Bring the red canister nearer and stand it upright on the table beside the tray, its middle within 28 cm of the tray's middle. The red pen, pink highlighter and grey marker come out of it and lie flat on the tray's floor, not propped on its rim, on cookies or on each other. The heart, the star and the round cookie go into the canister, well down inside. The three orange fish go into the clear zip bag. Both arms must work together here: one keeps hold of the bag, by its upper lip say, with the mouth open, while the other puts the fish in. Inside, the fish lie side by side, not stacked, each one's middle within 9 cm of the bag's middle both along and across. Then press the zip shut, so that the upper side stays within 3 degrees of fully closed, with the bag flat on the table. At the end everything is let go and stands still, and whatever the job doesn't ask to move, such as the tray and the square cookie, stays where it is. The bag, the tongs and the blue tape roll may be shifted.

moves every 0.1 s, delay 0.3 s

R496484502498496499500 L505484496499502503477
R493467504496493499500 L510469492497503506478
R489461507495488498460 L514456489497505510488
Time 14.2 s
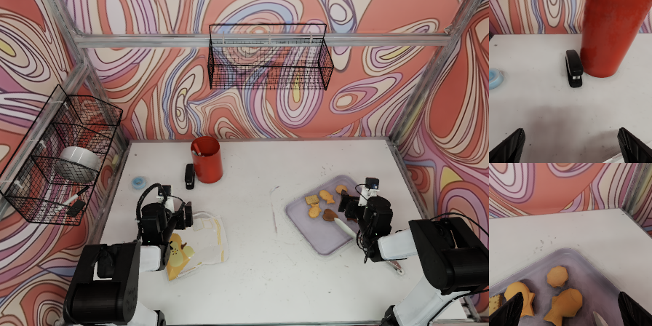C550 R593703387510535593599504487093 L442702378503541591600500497093

R487464509493485497460 L517453489496506514500
R489490504489486496476 L512473488493505513500
R487509500485483495500 L513491483488505517500
R486513499485480495500 L515498479486506520500
R484509502486478495500 L520497478487509523500
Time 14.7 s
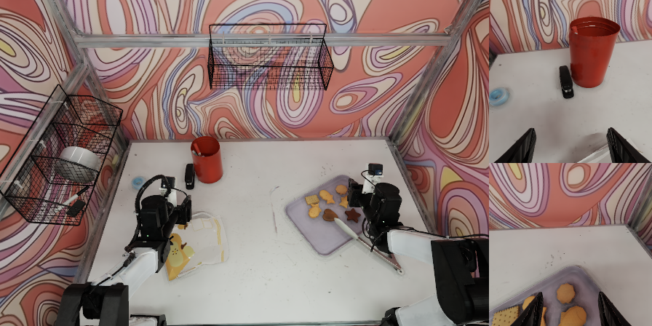C550 R590688390501536593600502498052 L448685375506540592599509490071

R483509504487477496500 L518493479489509524500
R481515503487476496500 L516496479490508525500
R481520501486475496500 L516498478490508525500
R481520500486475496500 L515497478491508525500
R482517501487475496500 L513493480492508525500
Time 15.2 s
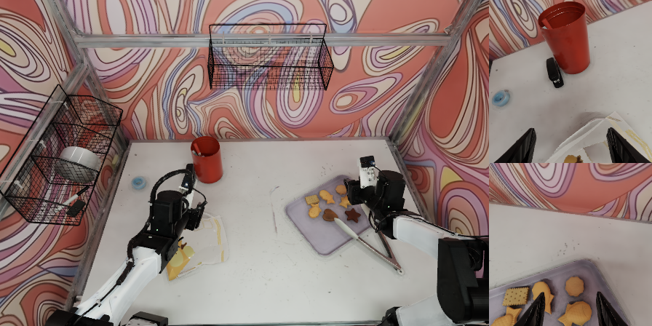C550 R586691392483551585598498521050 L458685367506555584592529475071

R482515500487475496500 L513491481492508525500
R483516498487475496500 L513492481492508525500
R483517497487475496500 L513496480492508525500
R483517496486475497500 L512499479491507526500
R488513493489481498500 L511497479491507526500
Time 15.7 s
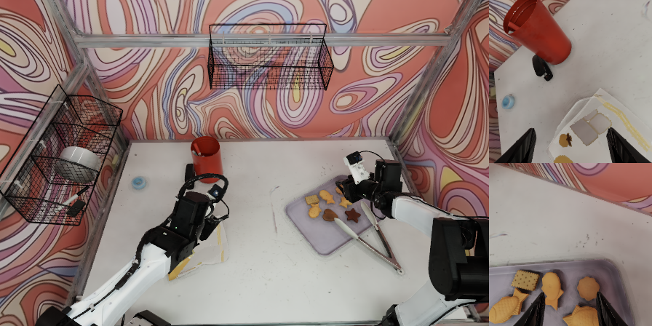C550 R581697395465564569588498547050 L468684359502564577576549457071

R492509491492488500500 L511495480492507526500
R495506489495493501500 L511496480492507526500
R497503493497496502500 L510499480492507526500
R498501496498497502500 L509507480493506525500
R498501496498497502500 L507512482494505522500
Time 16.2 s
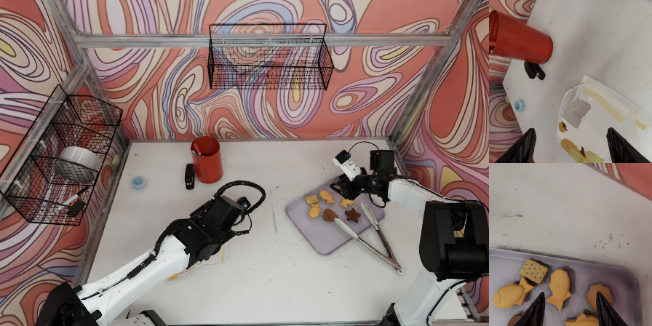C550 R578701395456572554578500563050 L478684351493572569551562441071

R499500498498498502500 L503512485496503518500
L500510491498501512500
L499507496500499507500
L499506499501498505500
L498508499501498504500
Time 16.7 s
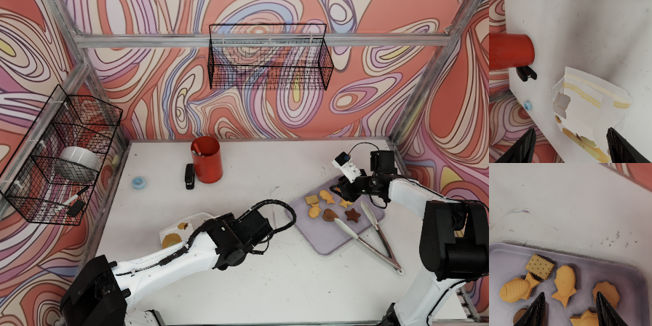C550 R577701394454572551576502565050 L483690344482575563528566430071

L498508498501499504500
L498508498501499503500
L499508498501499504500
L499509499501499504500
L498508499501499503500
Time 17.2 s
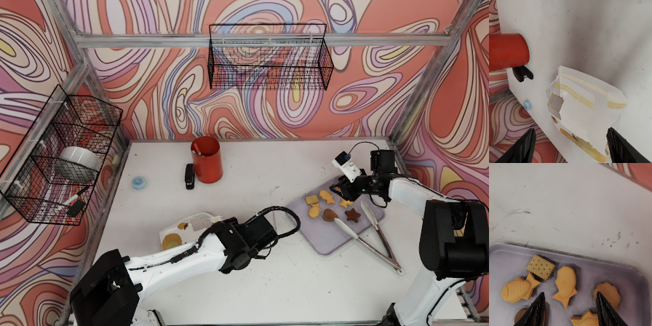C550 R577701394453572551576503565050 L484693344480575563526566429071

L497505499502499503500
L497501500502499502500
L497500500502498502500
L496500500501498502500
L495500500501498503500
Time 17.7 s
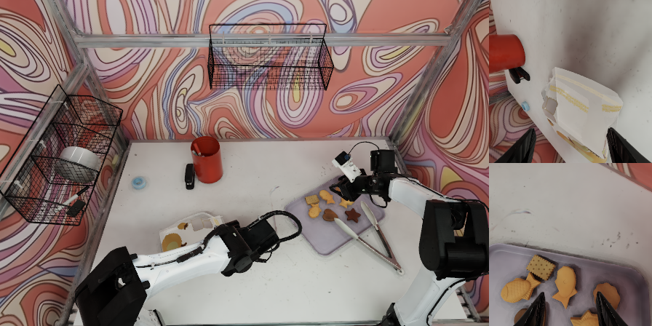C550 R577701394453572551576503565050 L485696343480575563524566429071

L496500500501499503500
L496500499
L497500499
L498500499
hold
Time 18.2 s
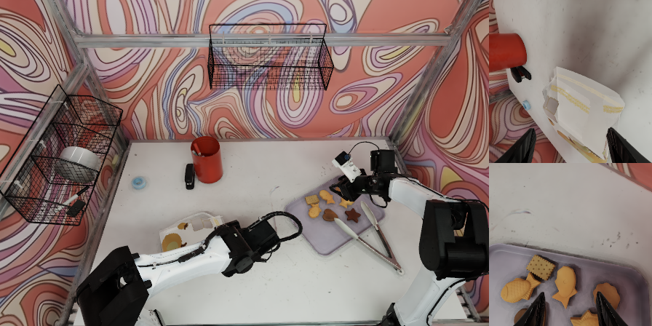C550 R577701394453572551576503565050 L485696343478574564524567430071

hold
hold
hold
hold
R500503499500496499508 L492506501500502500500
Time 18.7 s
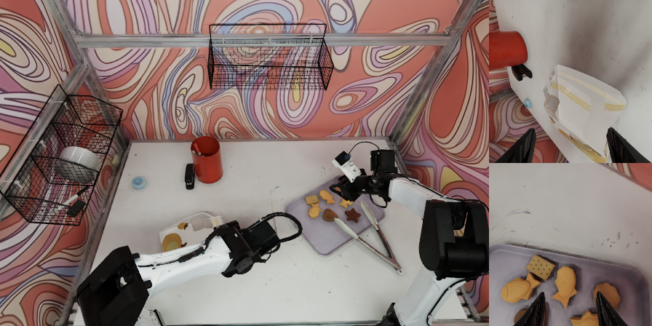C550 R577701394453572551576503565050 L484696343477574564524568430071

R500505499500491499508 L483511501500503500500
R500508497500487500505 L484515507500503499500
R498509494499484501500 L491511515501502497500
R496510491499482501500 L502509521502502495500
R494509490499481501500 L504512521502503495500
R494509489499481501500 L503516520500503496500
R494509488499481502500 L502517519500503496500
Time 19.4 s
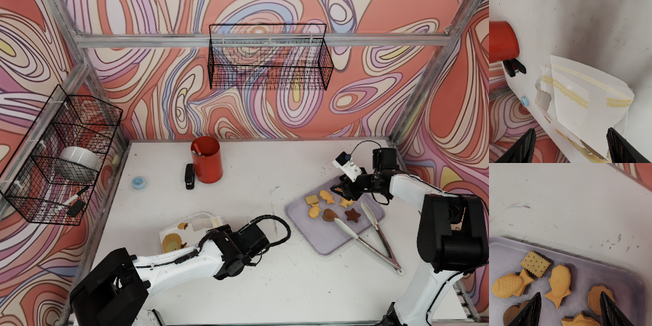C550 R579704396449573546568501574058 L477702345475573563521568430071

R494509487498481502500 L503514520500503496500
R494509487498481502500 L503513520501503496500
R494506487498486502500 L503512521501503496500
R494504487497491502500 L502513521500503496500
R494502487497495503500 L504508516500503496500
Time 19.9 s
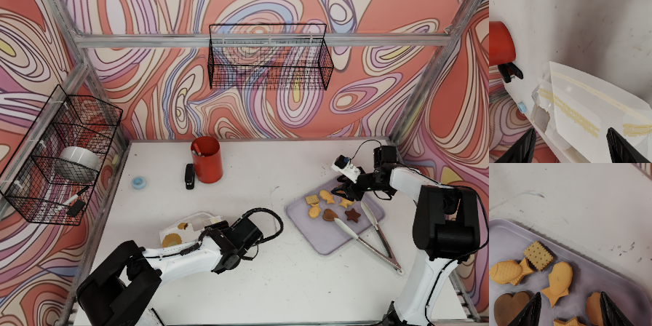C550 R579707396441573535551500586058 L475708351476574563522568430071

R495500490497496503500 L506504511501503496500
R495500491497497503500 L507500506501503497500
R496500492497498503500 L505500504500503497500
R493511495498499502500 L504501503500502497500
R491519499 L504501503500502497500
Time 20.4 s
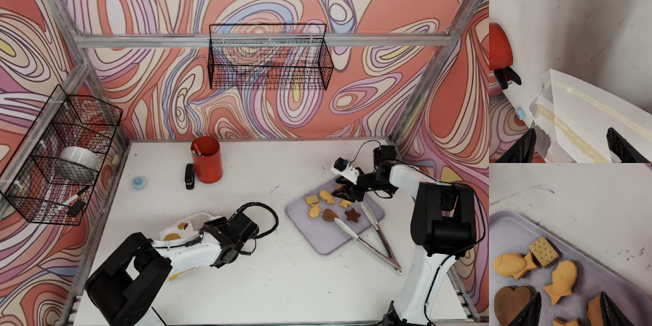C550 R578707395439573531545500589058 L475711355477573564522568430071

R491520499 L503500503
R491522499 L502499502
R490519500 L501499501
R489518501
R490515500
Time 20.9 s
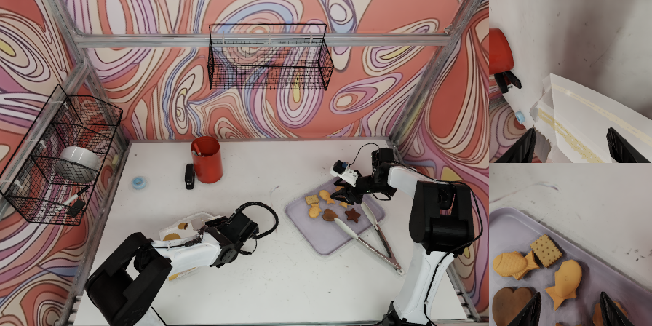C550 R578712394437572530545502589058 L476712356479574564522567429071

R491514500
R492512500
R492514499
R491515498
R491515498
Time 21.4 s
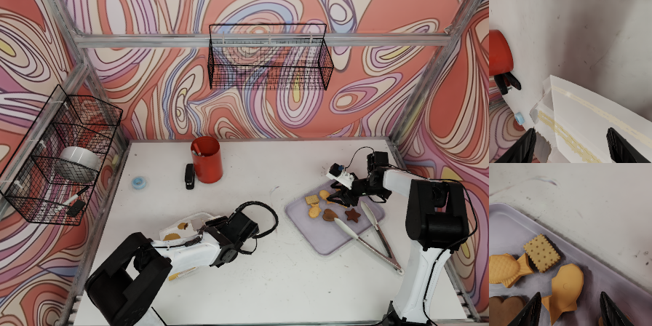C550 R576716395437572530544501590058 L476712356480574564522567429071

R492513498
R494510497
R495508496
R495507496
R495507496
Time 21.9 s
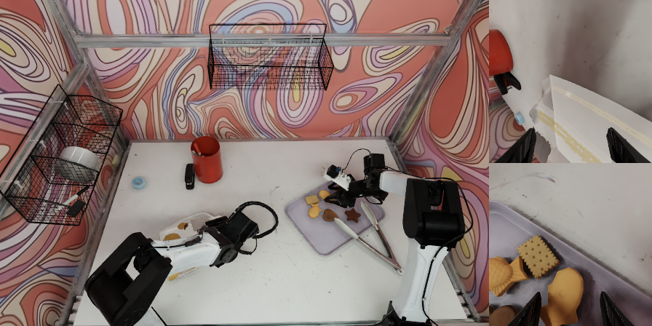C550 R574719396437571530544501590058 L476712356480574564522567429071

R495507496
R497506497
R499504498
R501502500
R501502500
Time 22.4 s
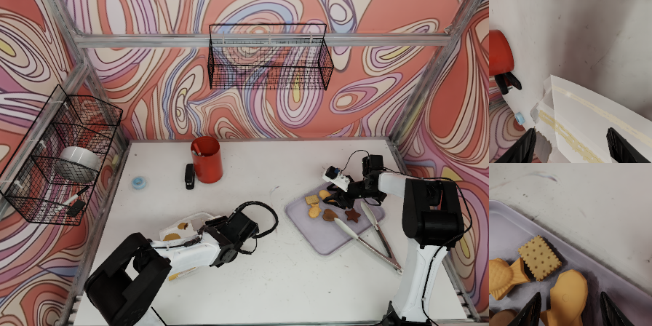C550 R573720395436571529544502590058 L476711356480574564522567429071

hold
hold
hold
hold
R500500499499500500460 L500497500504500502494
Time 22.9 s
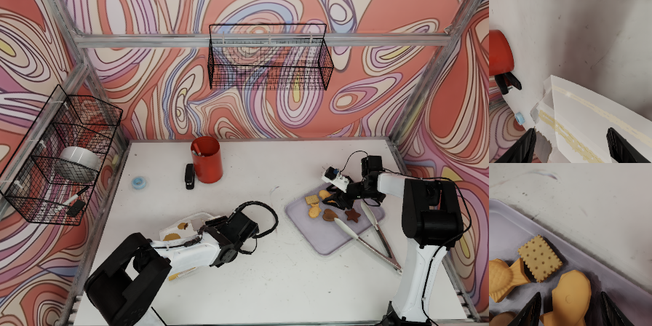C550 R573720395437572530545502589058 L476711356480574564522567429071

R500500500499500500460 L500493500509500504494
R500500500500500500460 L501490500513500505500
R500500500500500500460 L503486501516500504500
R500500500500500500460 L504484504518500504490
L503482505519499504490
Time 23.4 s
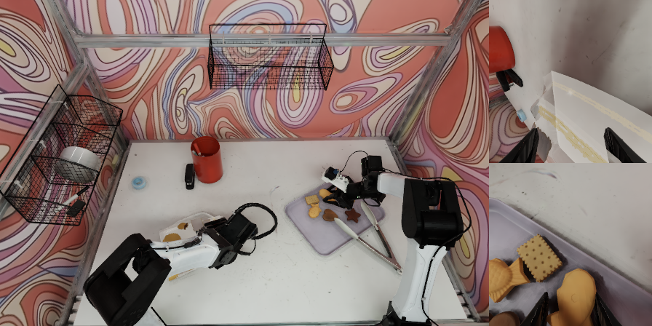C550 R573720395437572530545502589043 L474711355477571567519571432066

L503481505519498504494
L503480505520498504500
L502478505520498504486
L501477504520498505486
L501475504519498505493
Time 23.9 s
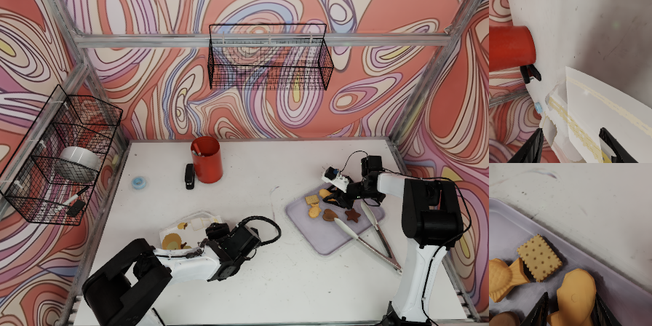C550 R573720395437572530545502589043 L474708355473555579514583446056

L501474504519498505500
L500473503519498505500
L500472502520498505500
L500470502520498505488
L501468502520499504488
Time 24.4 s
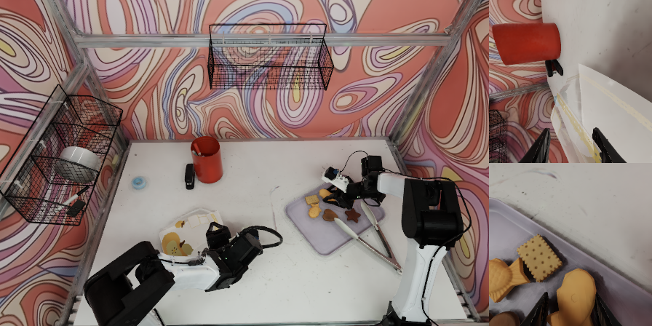C550 R573720395437572530545502589043 L473702355468537587508593464043

L501469502518500503493
L502470501517500503500
L504476502513500501500
L506483502509500500500
L506489502505500499500
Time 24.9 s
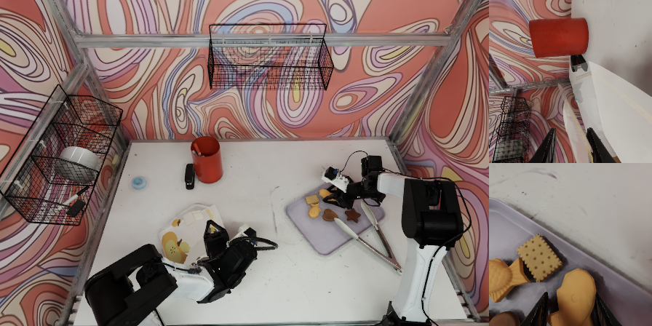C550 R573720395437572530545502589043 L471694355466517593501598482031

L505494501503501499500
L505498500502501500469
L505499500501501500469
L504501499501501500488
L502501499500500500490
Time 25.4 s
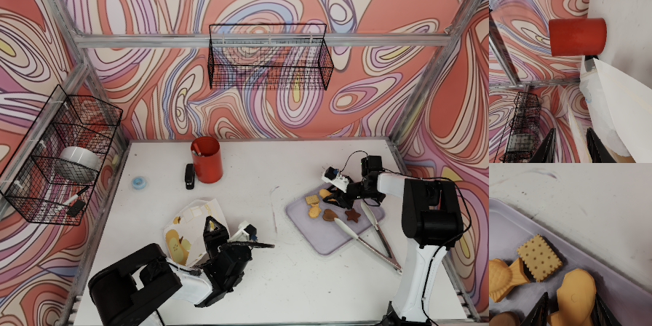C550 R573720395437572530545502589043 L471690356466510594501599490013

L501501500500500500490
L500500500500500500490
hold
hold
hold
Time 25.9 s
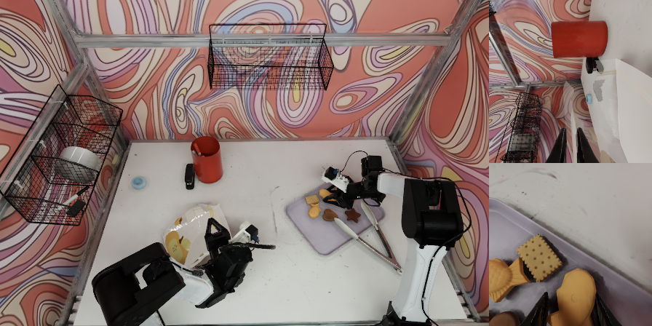C550 R573720395437572530545502589043 L472690355467509594501600490011

hold
L502490499500502500490
L503480498501505500490
L504470497502508499490
L506466496503510499490
L508470495502513500490
L511475494501515501490
L512478493502516502490
L514480493502517502490
L514482493502517502490
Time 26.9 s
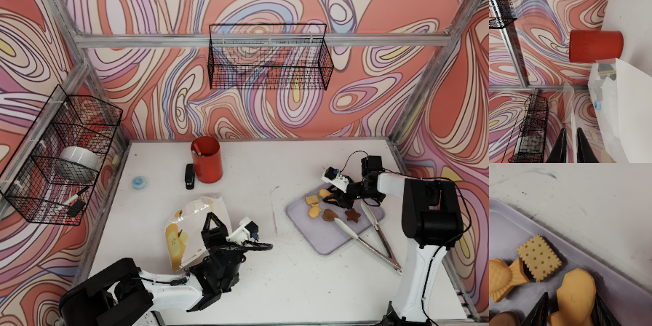C550 R573720395437572530545502589043 L473677354476505597505600496011

L515480493503518500490
L515482493503517500490
L514486493502516501490
L513490494502514502490
L511494496501511502490
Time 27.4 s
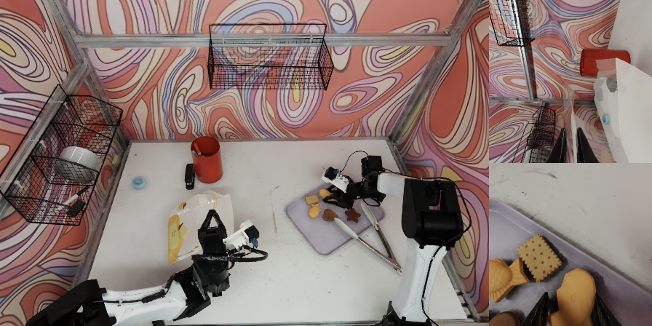C550 R573720395437572530545502589043 L476669351492501600506600500011

L510495496501509502490
L509494496501509501490
L508492495501509501490
L508491495501510500490
L509492496501509500490
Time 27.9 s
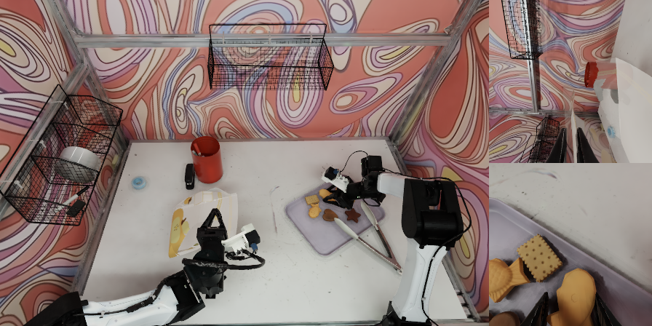C550 R573720395437572530545502589043 L479666350503499600505600501011

L508496497501508501490
L506498498500506501490
L504498499500504501490
L503498499501503500490
L503498499501503500490
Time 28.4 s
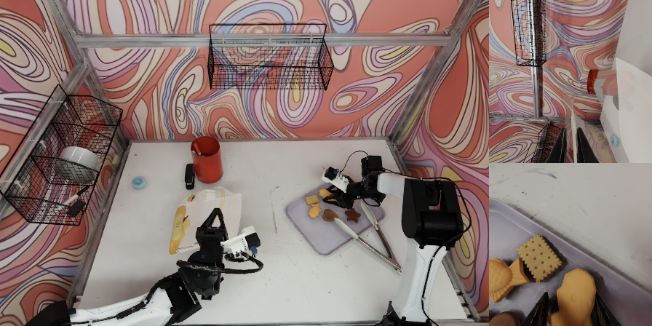C550 R573720395437572530545502589043 L480663349509498600506600502011

L503498499501503500490
L503498499
L502497499
L500497499
L499498500
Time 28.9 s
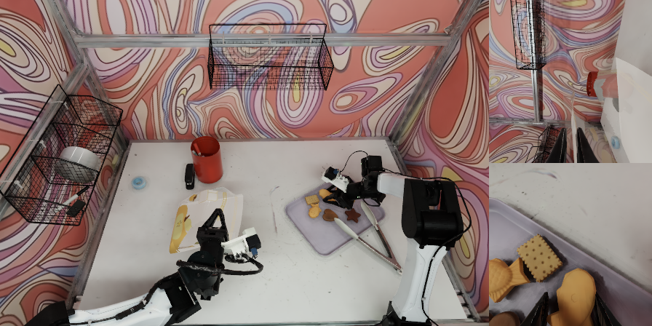C550 R573720395437572530545502589043 L481664349512498599505600502011

hold
hold
hold
hold
hold
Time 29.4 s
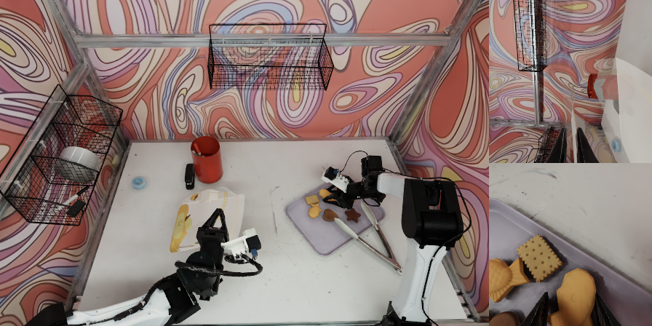C550 R573720395437572530545502589043 L481663348513497599506600502011

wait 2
R500485500
R500470500
R500462501
R496449500502499500490
R491440500503498500490
R490443499504498500490
R481450492503496500490 L499500500
R474458485501495499490 L497501500
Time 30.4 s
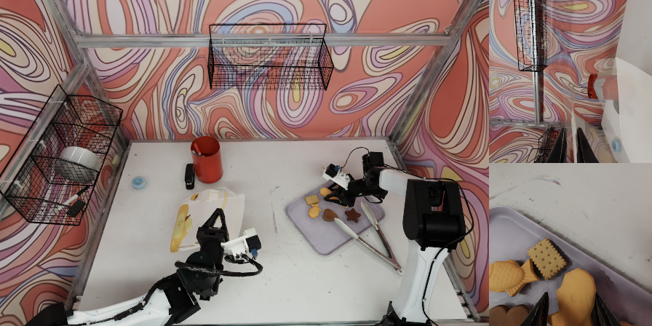C550 R573713394437573527544505589043 L481663348513497599506600502011

R469460483500495499490 L496501500501499499490
R467459483501495499490 L496500500
R468458484502495499490 L498498500
R469459485503495499490 L499497501
R468459485503495499490 L499498501
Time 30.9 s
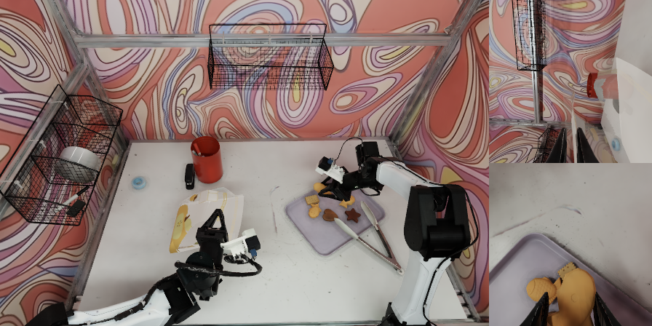C550 R562702389436574521537506593043 L481664348512497599505600502011

R468460484502495499490
R469460484502496499490
R469459484502496500490
R469459483502496500490
R469459483503496500490
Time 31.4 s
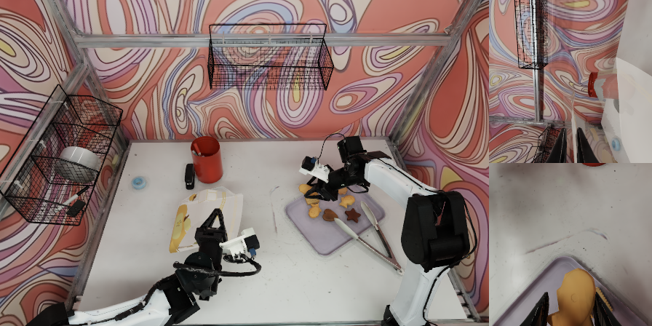C550 R547693382436576513529507596043 L480663348512496599507600503011

R468459483503496500490
R469459482503496500490
R469459483502496500490
R469459482502496500490
R469460482502495500490
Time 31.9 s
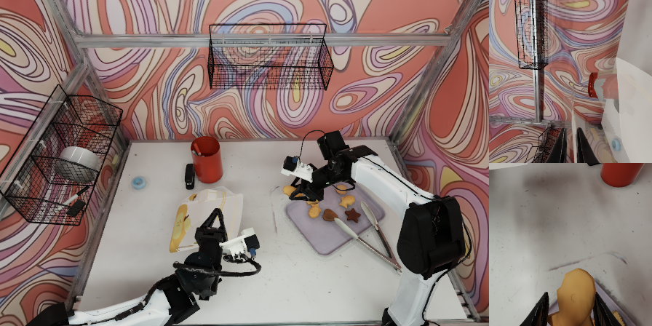C550 R533684374437577506521509597043 L480663349512496599507600503011

R470464481501495500490
R469469482500496500490
R469477483499497499490
R471483485498497498490
R479488489
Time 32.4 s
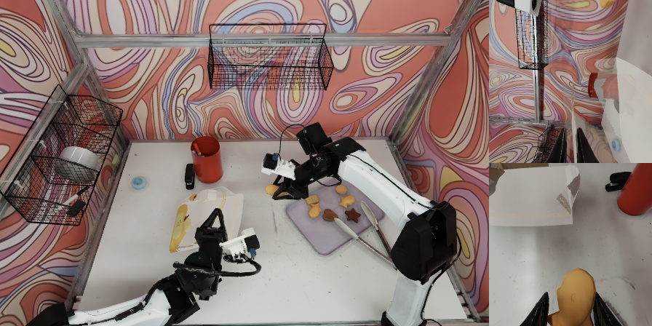C550 R519671367436577502512507599043 L480663349512496599507600503011

R483492494
R486495496
R485495499
R485494500
R487492503503500502490
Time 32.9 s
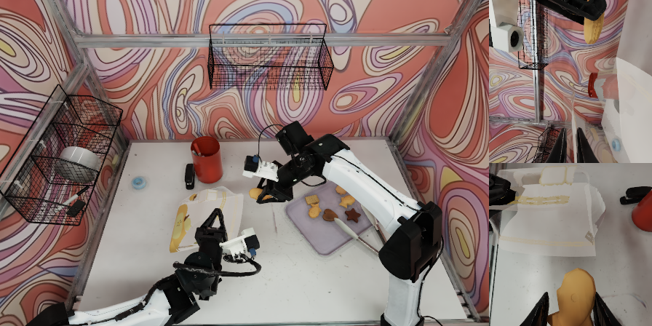C550 R509669362438579497508510599043 L480663349512496599507600503011

R488491504504500503490
R488491505504500503490
R488491504504500503490
R487491504504500503490
R489490505504501503490
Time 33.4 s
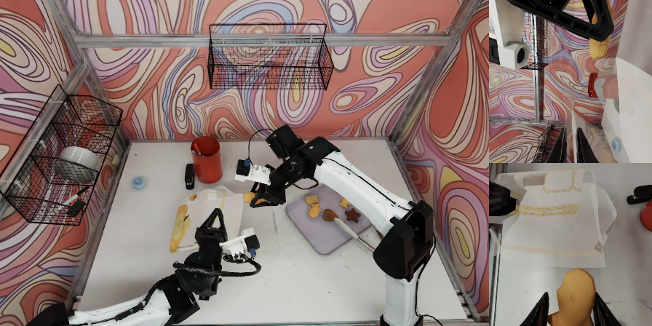C550 R505671360440580496508512599043 L480663349512496599507600503011

R492489506504501503490
R494488507504501504490
R495488507505500504490
R495489506505500504490
R496489506504500503490
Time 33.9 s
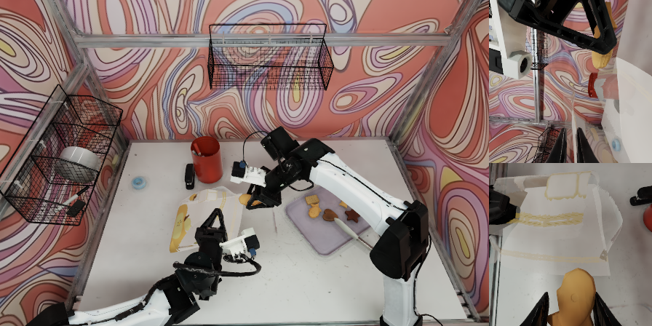C550 R503671359440580495509512599043 L480663349512496599507600503011

R497490505504500503490
R498491503503500502490
R499496502
R500497500
R500497500
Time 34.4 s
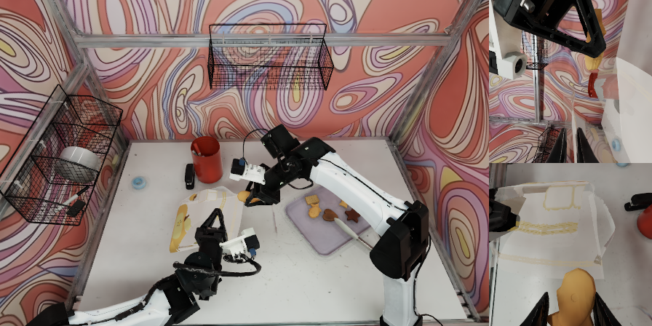C550 R502669361438578498508509599043 L480663349512496599507600503011

R500498500
R501498500
R500498500
R500498499
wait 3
R491505494
R483510490500501499490
R483510490
R484515492
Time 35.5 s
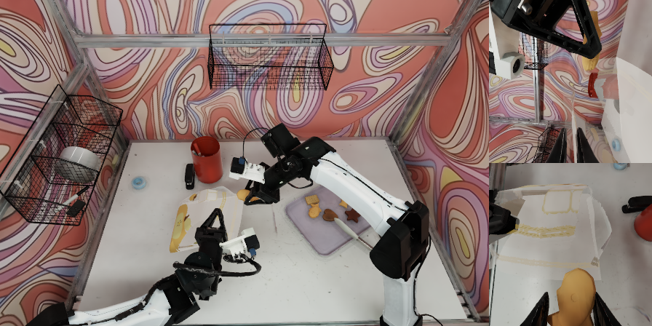C550 R501669361438578499508508599043 L480663349512496599507600503011

R487516499499503499490
R487518501498503499490
R491517501498502499490
R490520501497501498490
R491522501497501497490
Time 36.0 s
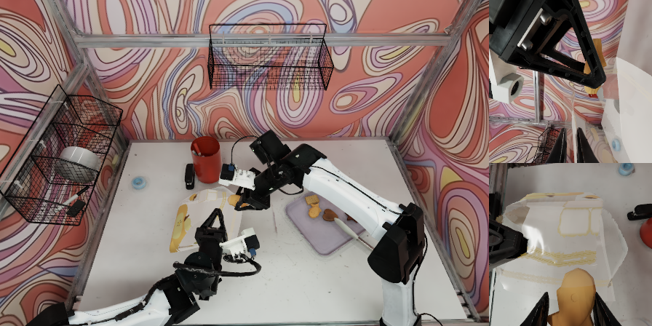C550 R494670358437578500508506599043 L480663349512496599507600503011

R491524502497501497490
R491521502498501498490
R491517502
R491517502
R493518502
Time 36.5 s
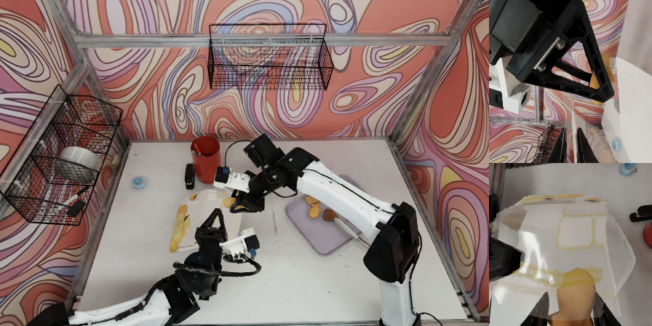C550 R491673357438578500509507599043 L480663349512496599507600503011

R495518502498501498490
R497516502498501498490
R498514502498501498490
R498514501497501498490
R499514501497501498490
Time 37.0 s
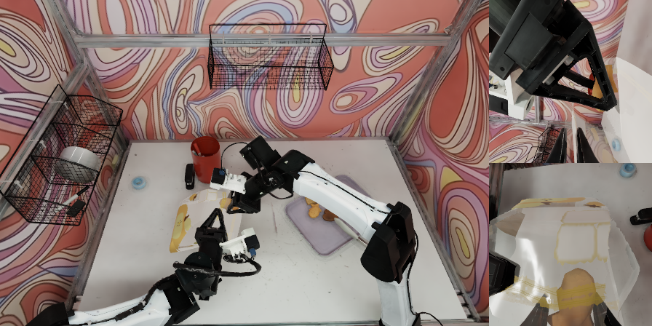C550 R489673358437578501509507599043 L480663349512496599507600503011

R499513501
R500508500
R500505499
R501503499
R501502499
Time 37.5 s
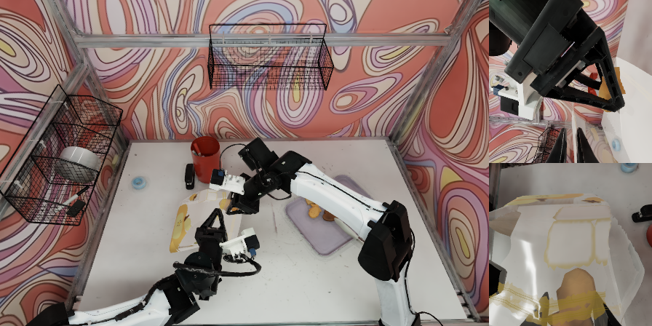C550 R489676358438578500510508599043 L480663349512496599507600503011

hold
hold
hold
R500500500500499500514
R500500500500499500510
R500500500500499500509
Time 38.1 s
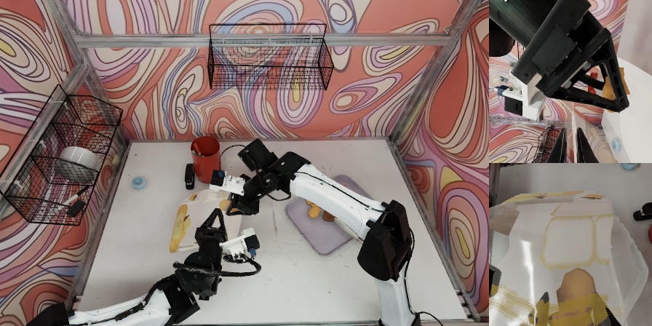C550 R489677358438579499510509599043 L480663349512496599507600503011

hold
hold
hold
hold
R500498499
